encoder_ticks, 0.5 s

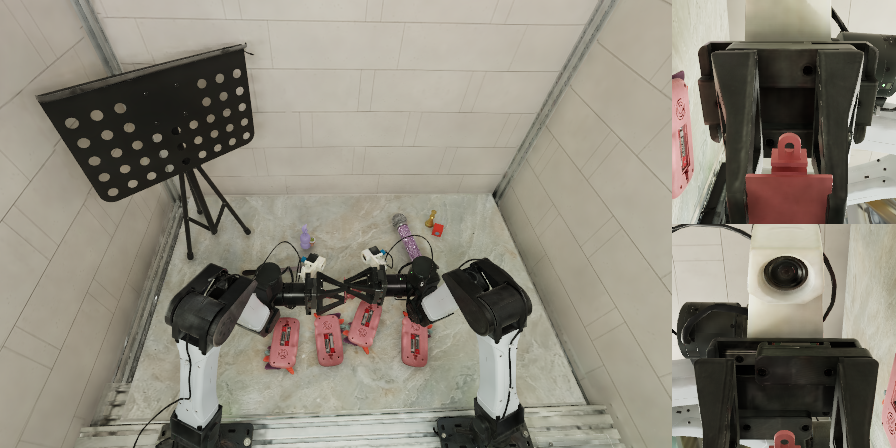R joints 21 121 43 81 -68 94, 315 -14 137, 0 100 -1, -2 -1 -100, 24. L joints -24 118 38 78 66 -89, 293 7 137, 0 -100 0, 3 0 100, 52. Camera -106 53 902, 63 -4 -78, -3 -100 3
2286,3421,2535,2967,1271,3115,24,1779,3389,2485,2930,2799,1030,52

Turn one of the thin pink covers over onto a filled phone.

2286,3421,2535,2967,1271,3115,13,1779,3389,2485,2931,2799,1030,0
